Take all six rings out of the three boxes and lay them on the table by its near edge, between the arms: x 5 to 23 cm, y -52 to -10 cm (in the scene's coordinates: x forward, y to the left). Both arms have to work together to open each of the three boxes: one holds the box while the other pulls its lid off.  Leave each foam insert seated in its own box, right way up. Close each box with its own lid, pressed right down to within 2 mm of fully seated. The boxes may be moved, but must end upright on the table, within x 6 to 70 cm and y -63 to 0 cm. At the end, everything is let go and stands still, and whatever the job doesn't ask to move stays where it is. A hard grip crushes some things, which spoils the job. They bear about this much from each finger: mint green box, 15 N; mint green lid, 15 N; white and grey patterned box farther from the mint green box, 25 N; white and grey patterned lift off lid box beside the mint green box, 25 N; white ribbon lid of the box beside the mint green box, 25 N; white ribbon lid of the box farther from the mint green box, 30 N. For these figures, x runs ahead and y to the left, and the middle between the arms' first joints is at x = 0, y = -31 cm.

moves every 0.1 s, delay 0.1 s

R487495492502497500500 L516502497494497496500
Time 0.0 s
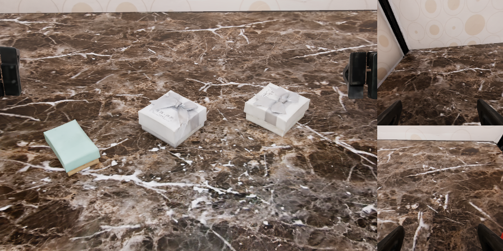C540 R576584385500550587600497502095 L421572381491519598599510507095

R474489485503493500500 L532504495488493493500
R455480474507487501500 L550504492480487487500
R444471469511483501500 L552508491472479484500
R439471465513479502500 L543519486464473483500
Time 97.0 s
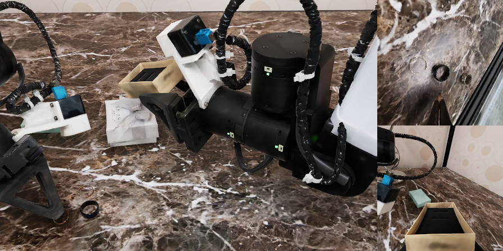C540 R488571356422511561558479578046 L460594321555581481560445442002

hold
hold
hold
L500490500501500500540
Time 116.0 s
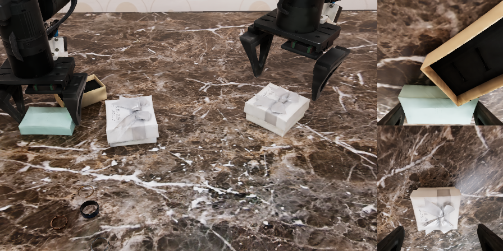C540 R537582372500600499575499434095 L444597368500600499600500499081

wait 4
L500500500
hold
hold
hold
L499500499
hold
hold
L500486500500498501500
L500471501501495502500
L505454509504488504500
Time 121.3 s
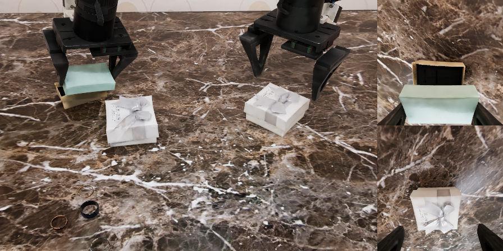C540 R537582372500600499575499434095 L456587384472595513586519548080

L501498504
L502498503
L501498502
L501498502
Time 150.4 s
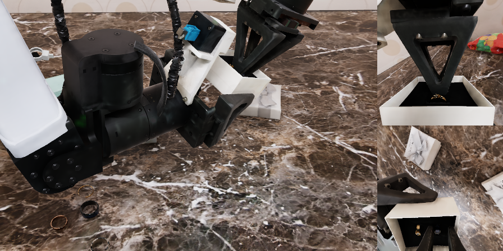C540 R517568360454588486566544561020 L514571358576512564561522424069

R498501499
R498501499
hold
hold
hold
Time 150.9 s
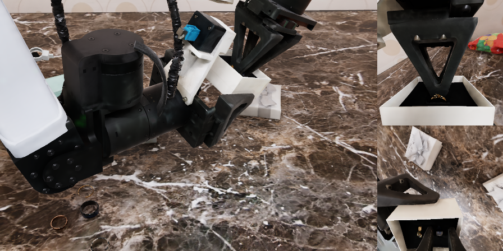C540 R516568359455588486566544561020 L514571358576512564561522424069

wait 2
R501500500499500500494
R501500500499500500494
R501500501500500501491
R501499500500501501492
R501498500500501501494
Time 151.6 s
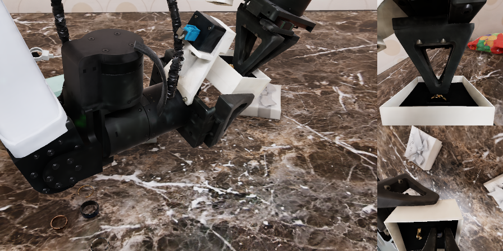C540 R516568359454587485566545560007 L514571358576512564561522424069

R501499501500500500495
R501499501501500500495
R501499500501500500495
R501499500501500500504
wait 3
R506488502
R512478504
R517469504
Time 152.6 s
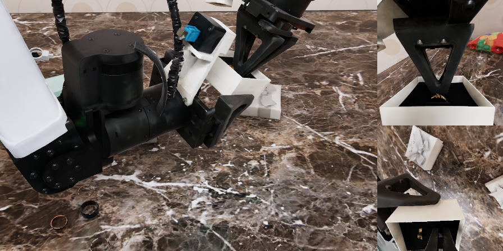C540 R516568359454587484566545560006 L514571358576512564560522423069

R521463505
R525473495501499501500
R528484483
R532506465498496503500
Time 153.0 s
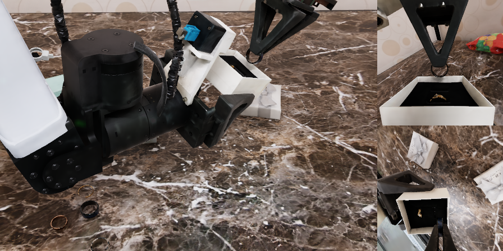C540 R522561361453587486567545559006 L514571358576512564561522423069

R535524455497496504500
R532540454497495507500
R526546461500495509500
R518549471502495511500
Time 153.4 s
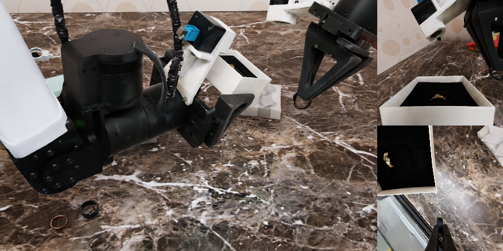C540 R536571345454586479567549555006 L514571358576512564561522423069

R513549479504495511500
R504540492506495510500
R498532501507495509500
R493521508507496508500
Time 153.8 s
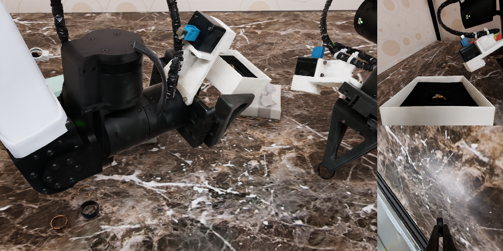C540 R543588335451584476564553555007 L514571358576512564561522423069

R493517508504498507500
R494509506502498505500
R495503504501499505500
R495500502500499504500
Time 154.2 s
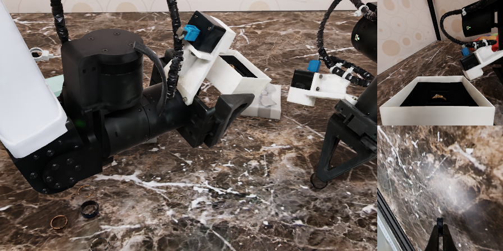C540 R543594336449583480561552559007 L514571358576512564561522423069

R495499500499499504500
R496499499499499504500
R496499498498499504500
R497499498498499503500
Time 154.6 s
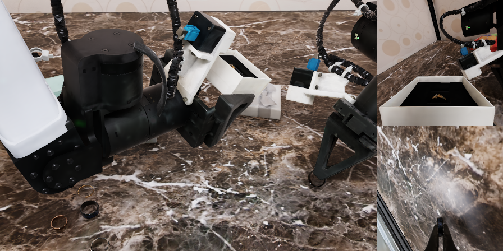C540 R542594337448583480560552560007 L514571358576512564561522423069

R498500498
R499499499
hold
hold
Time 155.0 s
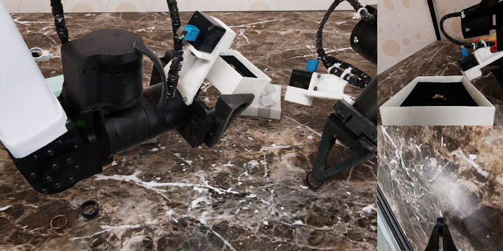C540 R541594337446581479558555560007 L514571358576512564561522423069

R500499500500500500514
R500499500500500500511
R500489501500500499506
R500479501
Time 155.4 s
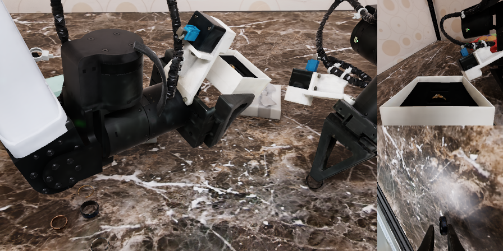C540 R541594336446581478558555560018 L514571358576512564561522423069

R492459509502501498500
R485443516503501498500
R476433523504502496500
R470432525503502494500
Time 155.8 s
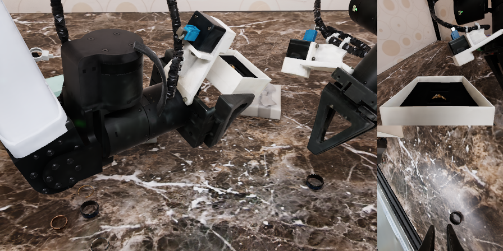C540 R537579343445582482558553562017 L514571358576512564561522423069

R466438525501504492500
R464445528499505490500
R466465526497506490500
R468480523497506490500
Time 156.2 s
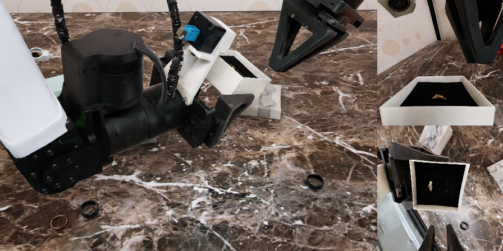C540 R522558354447584486558548566017 L514571358576512564561522423069

R478500512497506491500
R484510506498505492500
R493511503500504494500
R496507505502504496500
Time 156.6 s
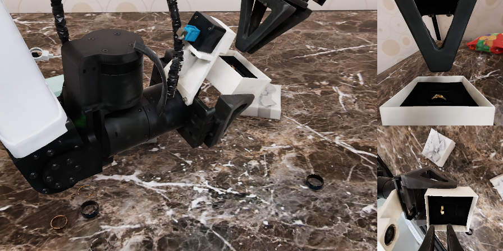C540 R516558355452586482563547562017 L514571358576512564561522423069

R499504505502503497500
R499503505503502498500
R499503505503502498500
R499503505503502498500
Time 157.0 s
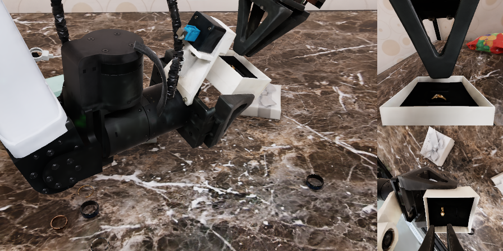C540 R516559356452586483564547561017 L514571358576512564561522423069

R499503504503501498500
R500502503
hold
hold
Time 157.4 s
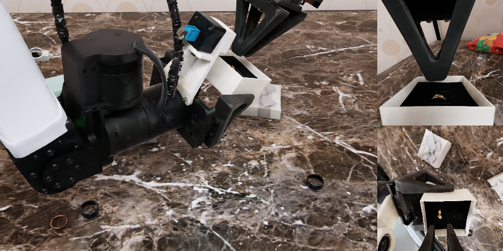C540 R515559357454588485565545561017 L514571358576512564561522423069

hold
hold
R497503497499500501500
R495507496498501501500
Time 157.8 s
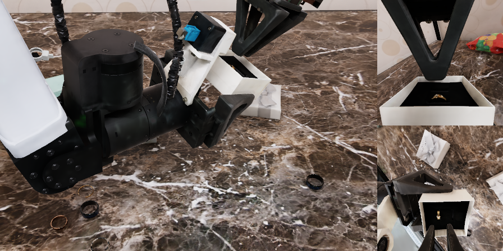C540 R516560357454588486565544561017 L514571358576512564561522423069

R492511495
R490512497
R490509499
R492506500
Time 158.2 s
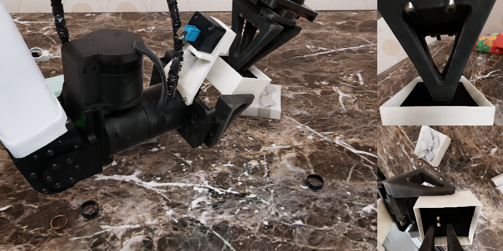C540 R514564355455588484566545560017 L514571358576512564561522423069

R494503501
R496501501
R497499501
R497499500
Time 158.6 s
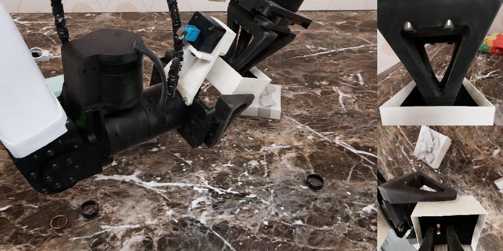C540 R513565355454588485566545560017 L514571358576512564561522423069

R498499500
R498499500
R498499499
R498499499
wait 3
R499499500500500501494
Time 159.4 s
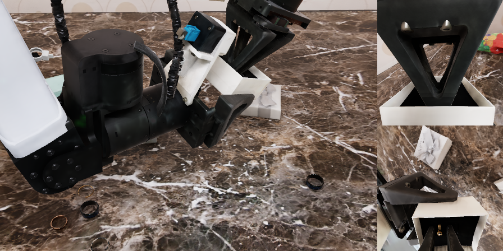C540 R513565355454588485566545560017 L514571358576512564561522423069

R500499500500500501494
R500499500500500500492
R500500500500500500494
R501500500500500500495
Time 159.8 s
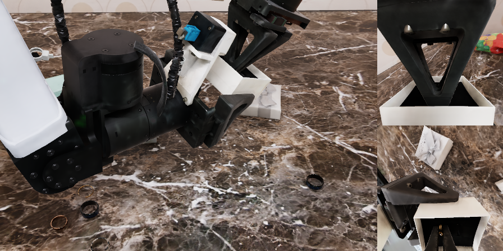C540 R512565355453587485566545560003 L514571358576512564561522423069

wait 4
R500500500500500500504
hold
hold
hold
R506490502
R511480503
R517474502
R521470501500500501500
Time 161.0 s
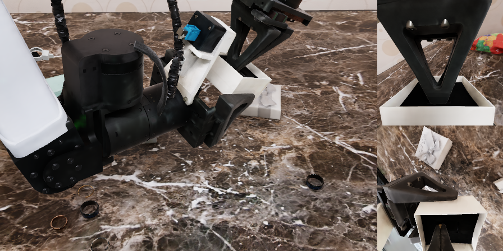C540 R513563356453587485566546560002 L514571358576512564561522423069

R529484489500501501500
R535494478500502502500
R537513461501505503500
R534529454501507505500
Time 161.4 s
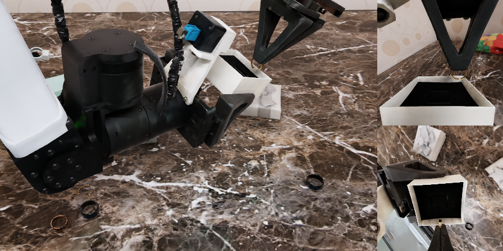C540 R525562350452586484569548554002 L514571358576512564561522423069

R523543454502509506500
R512548461503511507500
R501550471505511508500
R495550477506511508500
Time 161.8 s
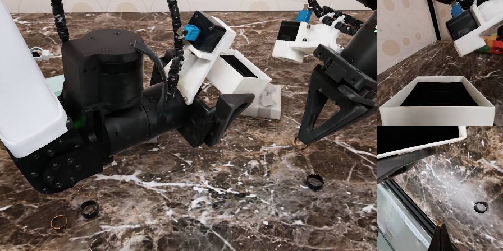C540 R533577332449585484572552546002 L514571358576512564561522423069

R490540491507509507500
R488531503507507506500
R488518515508505506500
R490513515507503505500
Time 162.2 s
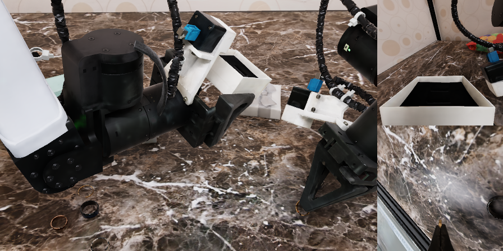C540 R533593324445583489574554540002 L514571358576512564561522423069

R493507512505502503500
R495503509504501502500
R496500506503500501500
R498500504
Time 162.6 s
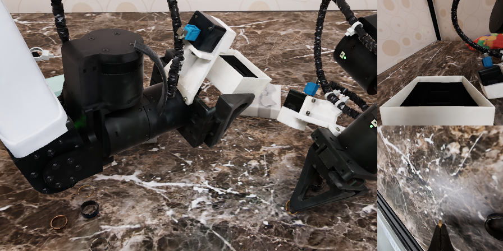C540 R532595326443582493573555541002 L514571358576512564561522423069

R499500502
R499500502
R499500502
hold
R499490501501500500540
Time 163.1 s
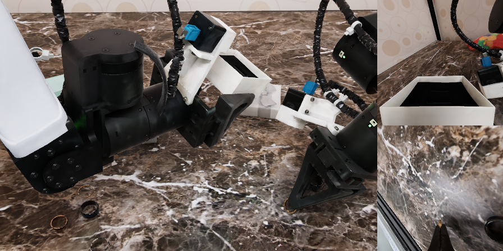C540 R532595326443582493573555541002 L514571358576512564561522423069

R500480501501500500540
R500465503501500500540
R500454506501500500540
R503447518501497498540
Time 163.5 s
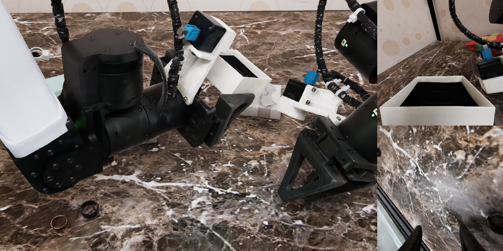C540 R531587328442581495572555543069 L514571358576512564561522423069

R507447527500494496526
R506447539499490494511
R503451543498487493500
R493455542498485493500
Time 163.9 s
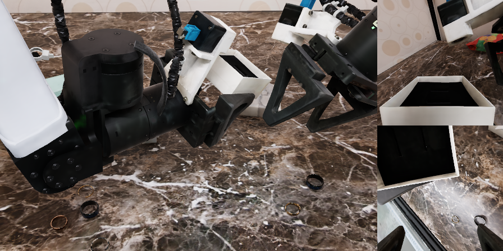C540 R529569344443582494570552549095 L514571358576512564561522423069

R486457540498485492500
R481470528498487492500
R478482518498490493500
R484501500496493493500
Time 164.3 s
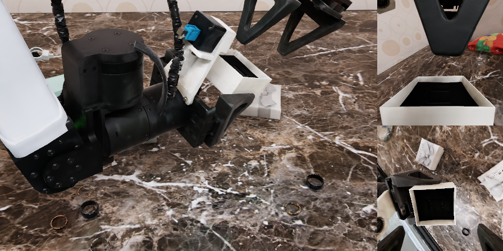C540 R521557359446584491566548558095 L514571358576512564561522423069

R490512494496496494500
R499512494498499495500
R503507497499500496500
R505505499499501496500
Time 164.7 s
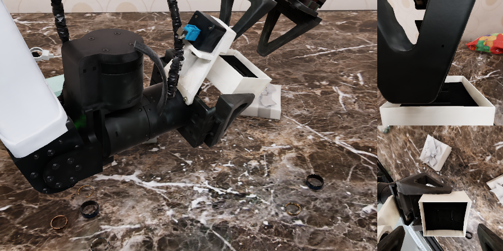C540 R516559358449585485563548560095 L514571358576512564561522423069

R505504500499501497500
R505503500499501497500
R504503499499501497500
R504503499
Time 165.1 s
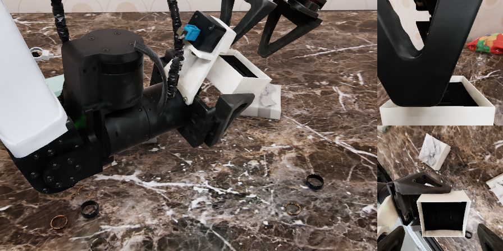C540 R516559358450586486564547560095 L514571358576512564561522423069

R503503499
R503502499
R502501499
hold
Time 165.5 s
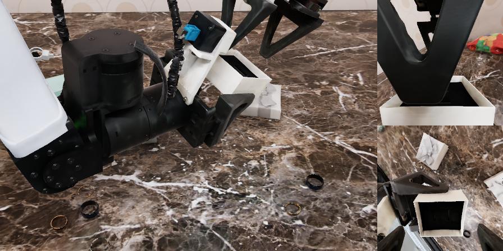C540 R517560358452586486565546560095 L514571358576512564561522423068

hold
hold
hold
R496507499500500500495
R492514498500500500495
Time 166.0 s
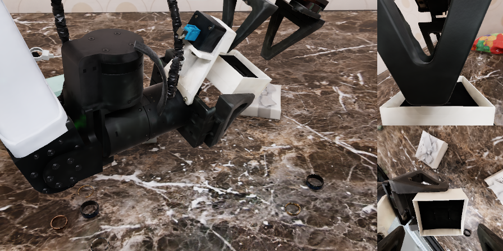C540 R517560358452586485566546560093 L514571358576512564561522423068

R491518497500500500495
R489517498500500500495
R491510502502500501495
R494505504502500501495
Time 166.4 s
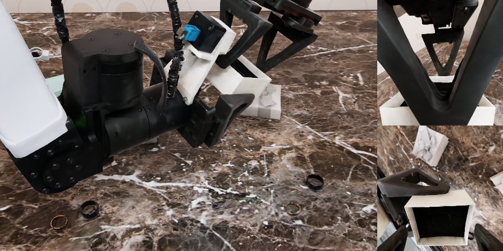C540 R515565356453587483566547558085 L514571358576512564561522423068

R496502503502500501495
R497501502
R497501501
R498501501
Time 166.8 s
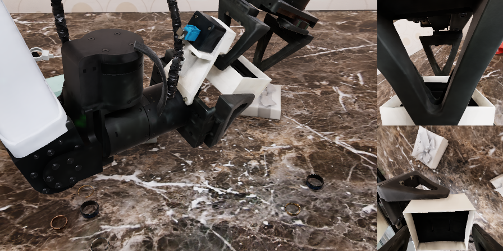C540 R515565357453587484566547559081 L514571358576512564561522423068

R498501501
hold
R499501500500500500495
R500501499500500500495
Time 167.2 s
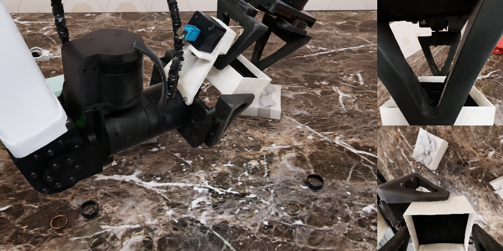C540 R514565357452587485566547559079 L514571358576512564561522423068

R500501499500500500492
R500500500500500500492
R500499500500500500492
R500499500500500500495
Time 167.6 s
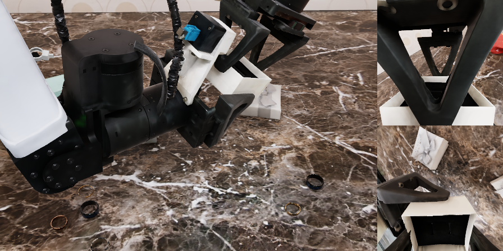C540 R515566357452587485566547559069 L514571358576512564561522423068

hold
hold
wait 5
L500500500500500500527
L500500500500500500527
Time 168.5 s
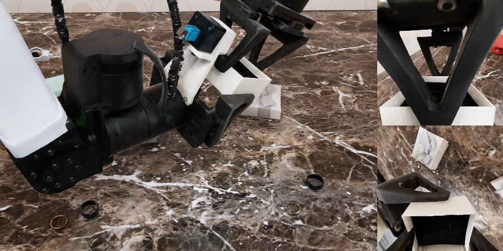C540 R514566357452587485566547559068 L514571358576512564561522423074

L500500500500500500515
hold
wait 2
R501509502499508495500 L489492490
R503520503498516489500 L478484480
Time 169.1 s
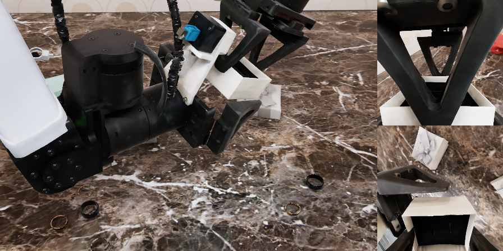C540 R515566357453587485567546559068 L514571357576512564561522423094

R504529503497525483500 L470478475500499500500
R506534503497531479500 L470475477500497499500
R506534506497535477500 L460486482496491503500
R507534509498537475500 L447498485492486506500
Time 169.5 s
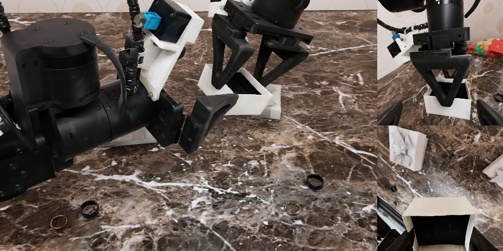C540 R515573356465593490584536542068 L504562350575509565562522425094

R509536509498539474500 L434506490488479509500
R510535508498539474500 L428513494486476511500
R508531509500536477500 L425523498483474513500
R507528510501532481500 L423534499481474516500
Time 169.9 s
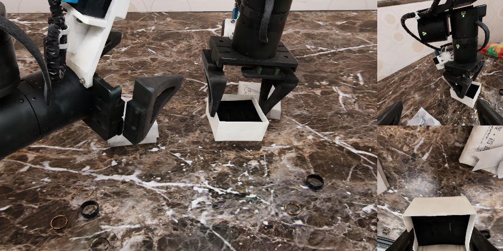C540 R516585356487599493599513509068 L486554346563510577575519436094

R507522507502522487500 L431541500481478516500
R506517505502513492500 L442542498482484516500
R504509505503507496500 L465537497485491513500
R503505504503504497500 L483531496488496510500
